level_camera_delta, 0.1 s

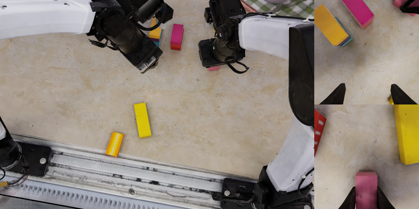R 160 700 448, -7 94 33, 98 1 21, 28. L -25 629 411, 28 93 22, 66 -2 -75, 66. Camera 717, 1 92 40, 100 -1 0

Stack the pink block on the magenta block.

R500493499502500501489 L499502461502531499499
